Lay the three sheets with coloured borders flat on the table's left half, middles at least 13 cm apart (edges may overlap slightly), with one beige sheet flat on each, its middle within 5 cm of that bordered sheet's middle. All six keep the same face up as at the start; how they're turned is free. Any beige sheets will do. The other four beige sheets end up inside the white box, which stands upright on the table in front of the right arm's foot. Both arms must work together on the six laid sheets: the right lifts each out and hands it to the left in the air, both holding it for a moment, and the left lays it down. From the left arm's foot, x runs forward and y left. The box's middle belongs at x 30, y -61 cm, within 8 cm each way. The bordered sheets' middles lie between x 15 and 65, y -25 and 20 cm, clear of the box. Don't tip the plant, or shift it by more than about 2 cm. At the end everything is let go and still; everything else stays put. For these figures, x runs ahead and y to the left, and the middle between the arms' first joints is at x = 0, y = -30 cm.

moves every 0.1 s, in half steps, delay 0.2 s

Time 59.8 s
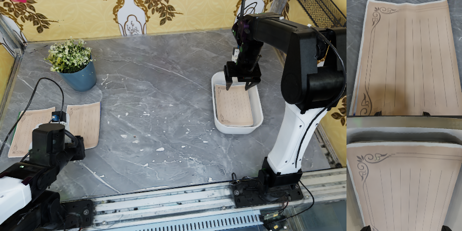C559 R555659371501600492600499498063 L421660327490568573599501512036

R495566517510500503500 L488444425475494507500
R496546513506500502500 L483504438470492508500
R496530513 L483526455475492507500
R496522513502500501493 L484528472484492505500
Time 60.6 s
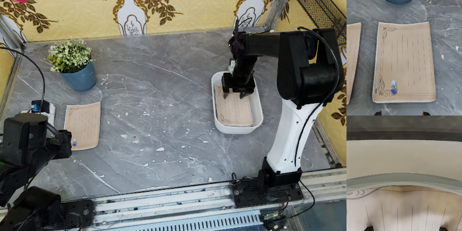C559 R555671373500600496600500498055 L422640319491570571599502511036

R497522501497500501488 L496504499
R496522499497500501481 L498504499
R497522497496500501486 L498504499
R497522497496500501471 L500504500
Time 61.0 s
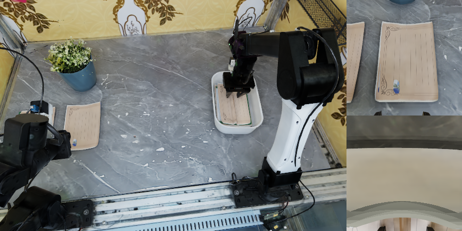C559 R555671374500600498600500498033 L421640318489570570599502513036

R497524495494500500477 L501506498
R498524493494500500494 L501506498
R499524489494500500500 L501506498
R499496491494502500500
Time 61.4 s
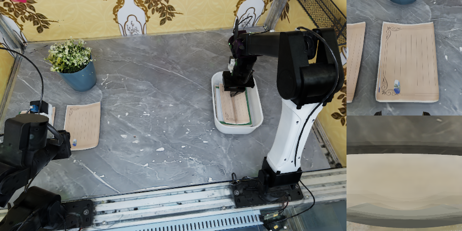C559 R555671375500600499600500499002 L421640318489570570599502514036

R499468491494504500500
R499414491494506500498
R497362495498508499498
R459348490502510501498
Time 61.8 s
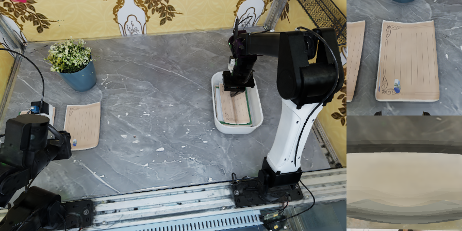C559 R555670374500600498600500498002 L421641318489570570599503513036

R420354473502512501498
R376404453498512499498
R351452446496514499498
R349484445496520499498
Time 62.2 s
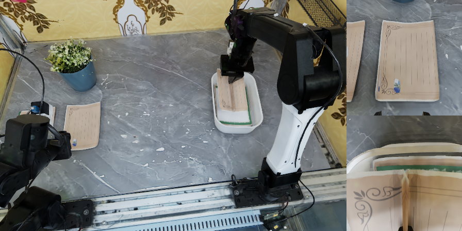C559 R546652376499600501600501496002 L421641318489570570599503513036

R350492458499524497498
R352506471501526498498
R353516475501526498498
R395560480501524498498
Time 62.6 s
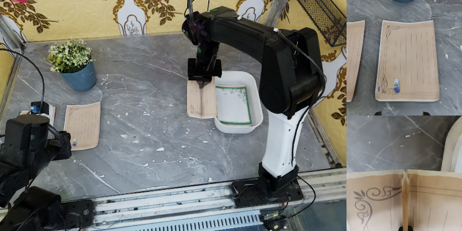C559 R519650368500600499600500495002 L421641318489570570599503513036

R434598490503520499498
R477606499503516497498
R496598511504514499498
R495566517508508502498
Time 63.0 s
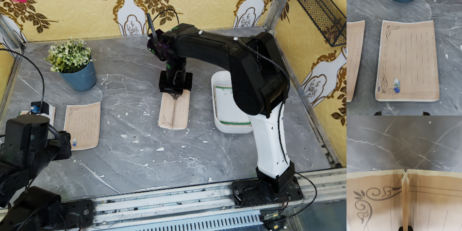C559 R501661362501600497599499489002 L421641318489570570599503513036

R492540520510506503498
R492518519508504502498
R496508513
R502504507
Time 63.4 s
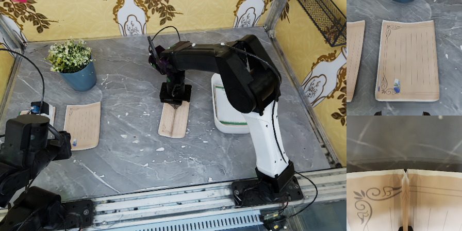C559 R501673362501600498599499485002 L421641318489570570599503513036

R505500504
R506500502
R506500502
R506500500
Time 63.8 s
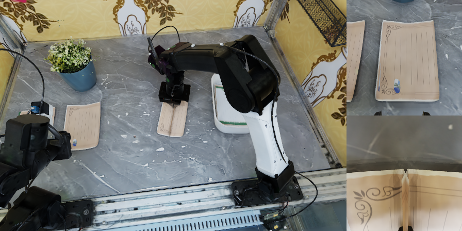C559 R500673364500600499599500485002 L421641318489570570599503513036

R504500499
hold
hold
hold
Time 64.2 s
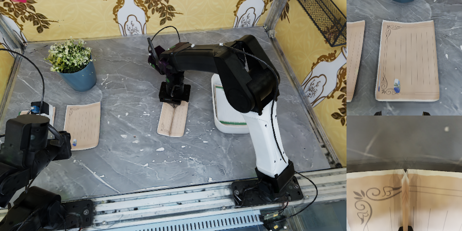C559 R501674364501600500599499484002 L421641318489570570599503513036

R500498500500500500540
R500498500500500500540
R500472500500498500540
R500446500500496500524
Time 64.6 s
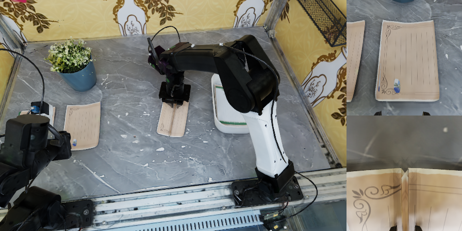C559 R501674364501600500599499484029 L421641318489570570599503513036

R501398503499494502515
R503356503501492503500
R544346507499488502500
R587350510499486504500
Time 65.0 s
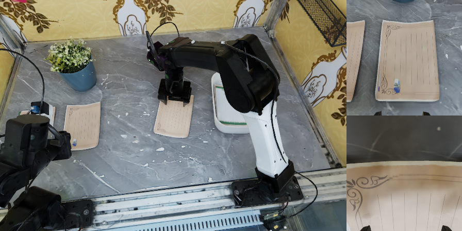C559 R500668364502600499599498484063 L421641318489570570599503513036

R639394511496486501500
R659434514496486501500
R662464512496482501500
R654480510495478503500
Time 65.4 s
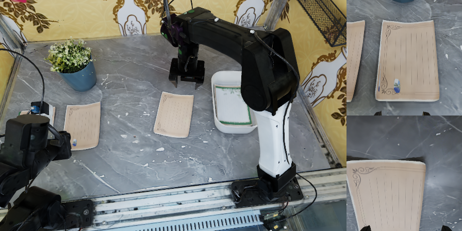C559 R514650370501600499599499486063 L421641318489570570599503513036

R643480517498476506500
R636476519502474507500
R607474514504474508500
R577474507504476508500
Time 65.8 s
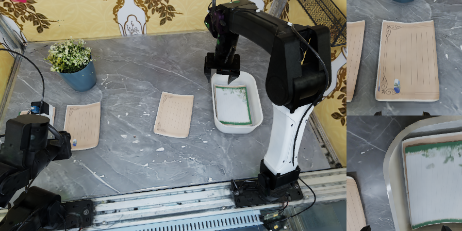C559 R541649374503600495599496488063 L421641318489570570599503513036

R535476500504480508500
R506476495505482506500
R494476494505486506500
R491476495506490506500
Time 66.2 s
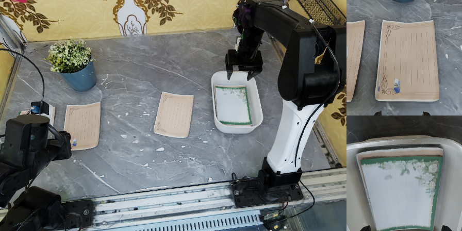C559 R556648376502600494600497493063 L421641318489570570599503513036

R491476495506494506500
R491476495506494506500
R493480496505496506500
R493488496
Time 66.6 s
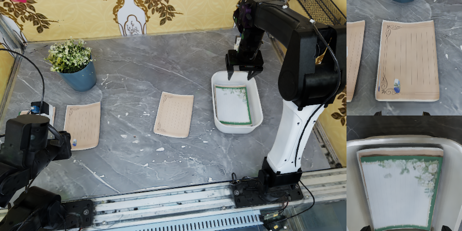C559 R556648376502600495600497496063 L421641318489570570599503513036

R495498496
R497502497
hold
hold
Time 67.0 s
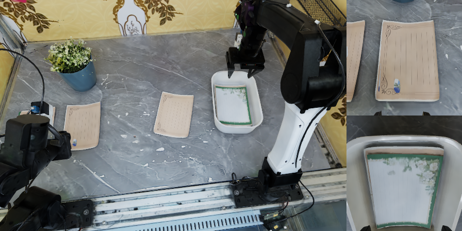C559 R555645376501600497600499498063 L421641318489570570599503513036

hold
R500530500 L525498506500502500500
R500556500 L551496512500506500500
R497600501 L591494524500510500500
R495624515 L614482537503504497500
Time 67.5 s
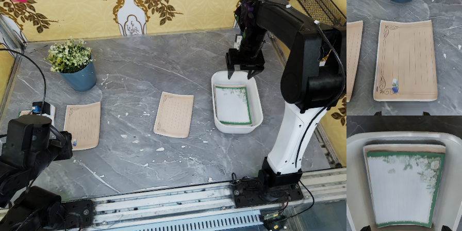C559 R555647374500600494600499498063 L424642318491571570599503510036

R495618524508500500500 L634468548510502495500
R492604531510500501500 L644460555514498490500
R495584530510500501500 L647460558516498488500
R496572520510502501500 L650460557515500486500
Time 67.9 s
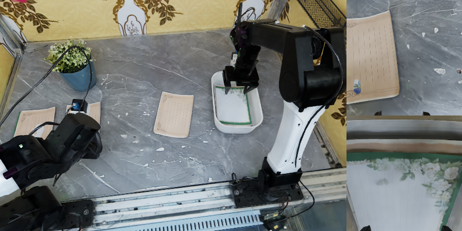C559 R555663371501600491600499499063 L444644320496575566600508497036

R497552516508502500500 L653462554514504488500
R498536514 L656464552512506489500
R497524516502502501492 L654472550509508492500
R499522510500502500492 L649480546506510494500
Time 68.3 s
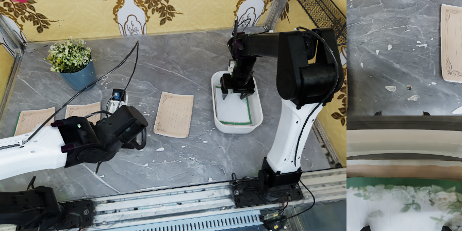C559 R555671372501600495600499499063 L468641327501573568599507491036

R500522506498502499486 L618486537506508495500
R500522506498502499490 L590488528505506497500
R501522504498502499484 L549492517
R499522502498502499488 L524492511
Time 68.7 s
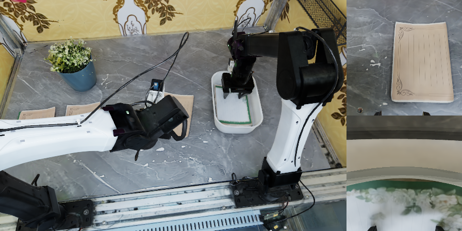C559 R555671373500600497600500499049 L491640333507572569599504486036

R500522500498502499480 L508494509
R501522498496502499486 L506496508
R501522498496502499471 L506496508
R501522496496502499477 L506496508
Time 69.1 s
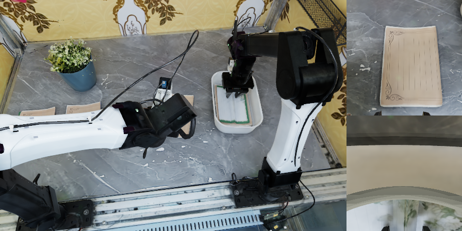C559 R554672374500600498600500499026 L495639334509571569599503485036

R502524494494502498493 L505496506
R502522492494500498500 L501500504
R502494492494502498500
R502466492494504498500
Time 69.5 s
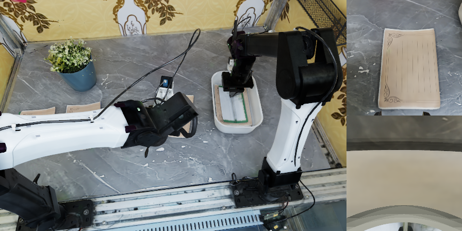C559 R554672374500600499600500499002 L496639335509571570599503485036

R502414492494506498499
R501364496496508499499
R467346492500510500499
R434344477501512498499
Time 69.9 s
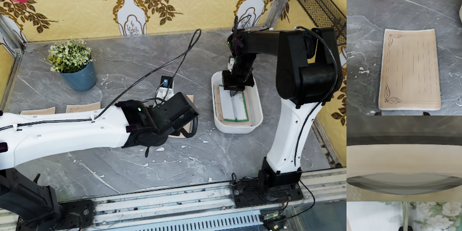C559 R554668374500600496600500498002 L496639335508571570599504485036

R388390455498514499499
R362436447496516499499
R354470444494518498499
R352478456496522499499
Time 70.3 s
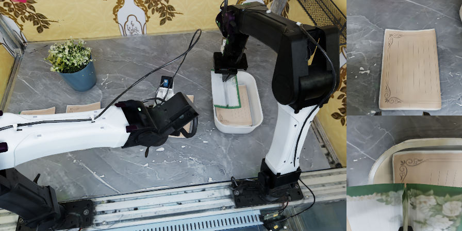C559 R540650375500600498600500496002 L496639335508571570599504485036

R356486470499524497499
R362492474499526497499
R392492477499524497499
R420488482501522498499
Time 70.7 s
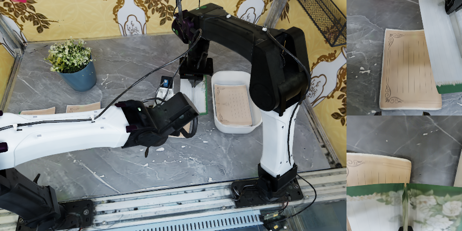C559 R513649368500600497600500494002 L495639335508571570599504485036

R466484489499518497499
R495484496499516497499
R509484499499512497499
R511486499501508498499
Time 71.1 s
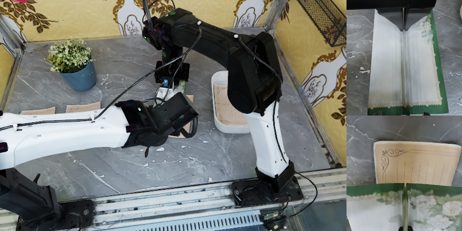C559 R498650364499600497599500488002 L495639335508571570599504485036

R510486501
R510486503
R508486502
R507486504
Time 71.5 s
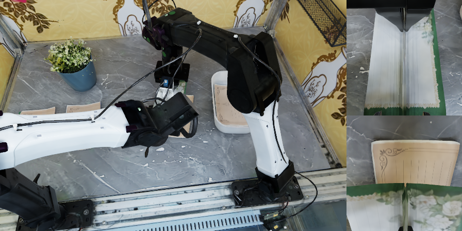C559 R498650364500600496599499485002 L495639335508571570599504485036

R505486506
R503490505
R501492503
R501492503
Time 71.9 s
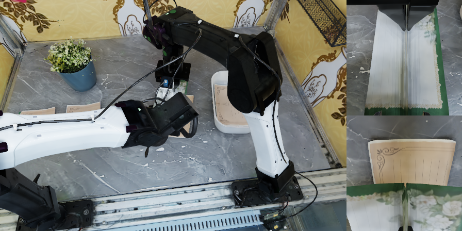C559 R499649364500600495599499484002 L495639335508571570599504485036

R501494503
R499494502
R499494502
R500494500
R500494500
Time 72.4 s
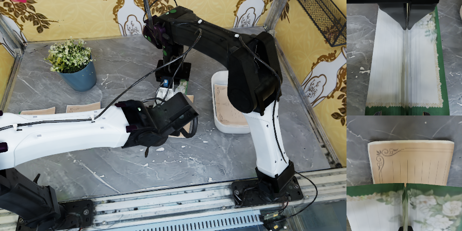C559 R499649364501600496599498484002 L495639335508571570599504485036

R500494500
R500496500
hold
hold
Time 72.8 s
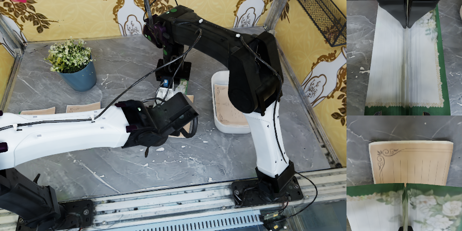C559 R499648364500600497599499484002 L495639335508571570599504485036

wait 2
L502510507498502499500
L502522513496502501500
L505530516
L506534521494502500500
L506524514495502496500
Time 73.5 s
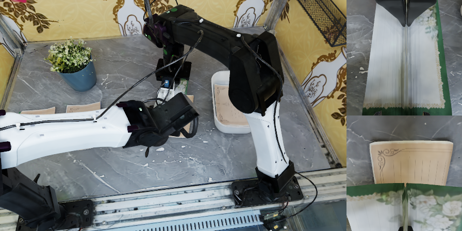C559 R499648364500600497599499484002 L496640335507571570599506484036

L506514508495502496500
L505504504497502495486
L504504501497502495486
L503504503497500495482
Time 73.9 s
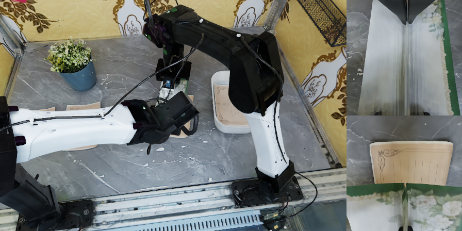C559 R499648364500600497599499484002 L496644337506572569599506484033

L503504503497500495489
L501504503499500497483
L501504503499500497488
L497504501
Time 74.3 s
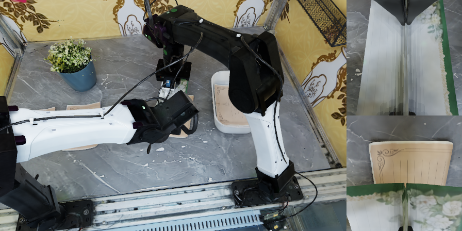C559 R499648364500600497599499484002 L496644338508573568599505484008

L497504501
L497504501
L497504501
L498504499
L498504499
R499500497498498499540 L498504499
R499500497498498499540 L496504499
R498500499498500499540
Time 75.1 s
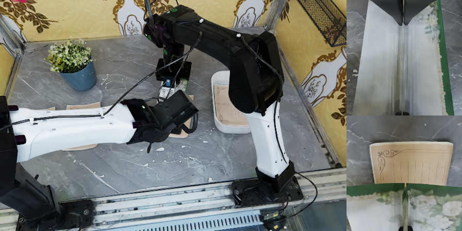C559 R499648365500600497599499483009 L497644338509573568599504484002

R497500501500500500524
R496484501500500500516 L501514498
R495468503 L501528498
R495472503 L471534491502494501499
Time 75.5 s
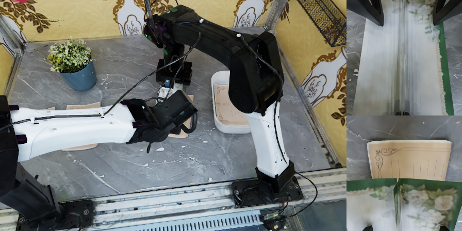C559 R500648364501600496599498484062 L496644338508573568599504484002

R499488502 L443532487502486501499
R503506497 L395528480505472497499
R501508498 L364512481511460493499
R498508499 L350512483516456488499
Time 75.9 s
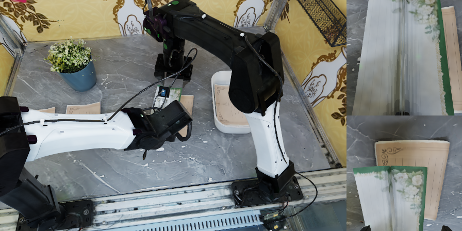C559 R499643365500600498599500484064 L490654335503576565599508486002

R497508501 L355520487518456489499
R497506501 L399534494518468491499
R497508503 L443540503515480492499
R497508501 L486526512516490490499
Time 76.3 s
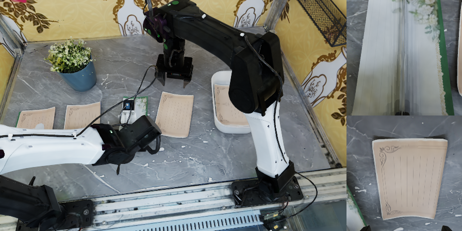C559 R500643364500600497599499484064 L465662330490575566600509505002

R499508502 L501518517513494491499
R500506500 L505512516513496493499
L502514513510496495499
L501506511509496497499
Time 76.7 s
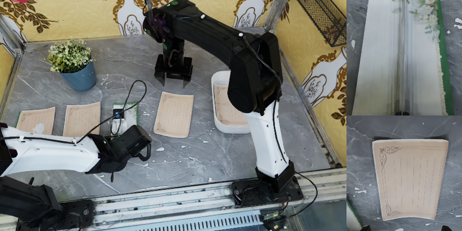C559 R499643364501600497599499484064 L460669329489573567599506510002

L498500508507496498499
L496498505
L495496503
L495496503
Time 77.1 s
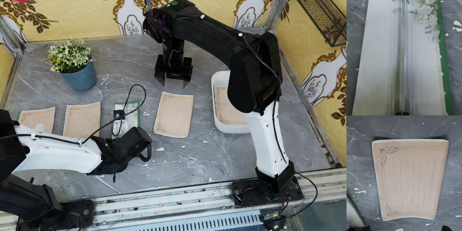C559 R499644364501600496599499484064 L461670330490571569599504510002

L495496503
L495496503
L495496503
L495496503
L496498501
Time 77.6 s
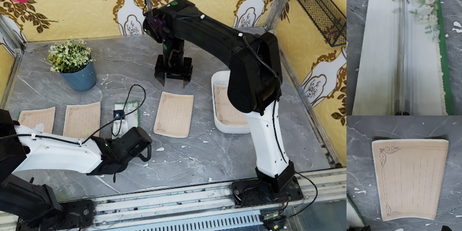C559 R499644364501600496599499484064 L461670330490571570599503511002

hold
hold
hold
hold
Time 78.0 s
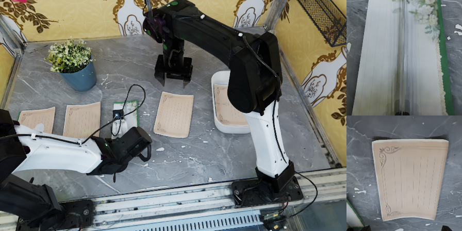C559 R499644364501600496599499484064 L460670331489570570599504512002

hold
R509530511 L500500500499500502535
R516560522 L500498500500500500535
R516612524 L501468498500500500522
R511646526503498503500 L503436499
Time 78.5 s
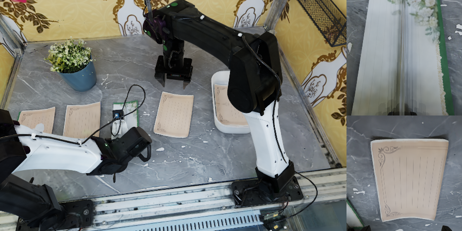C559 R500646364501600495599498484064 L460670331489570570599504512025

R497640524505496506500 L508384481
R486616525508496507500 L514348469
R481576528514496510500 L505364456
R485554521514498510500 L493400448493500510500
